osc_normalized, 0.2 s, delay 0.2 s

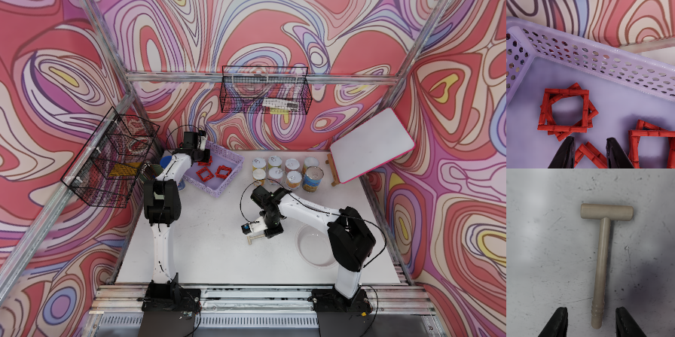R 237 -47 67, -4 10 -99, 95 30 -1, 37. L 622 258 113, 68 -14 -72, -19 -98 0, 27. Camera -101 17 896, 63 0 -78, 0 -100 1

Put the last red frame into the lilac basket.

[0.004, 0.004, 0.060, 0.000, 0.000, 0.000, 0.20, -0.053, 0.004, 0.076, -0.002, 0.004, 0.000, 0.41]
